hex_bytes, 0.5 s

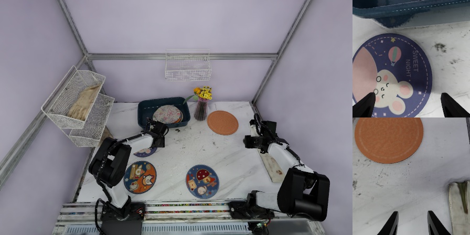R 409 767 461, -1 83 55, 100 0 2, 39. L -142 824 489, -20 86 47, 98 18 10, 85. Camera 877, 0 77 64, 100 0 0

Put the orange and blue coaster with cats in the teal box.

74B5A27C98577C582C97B7377527A17517DA7EB164
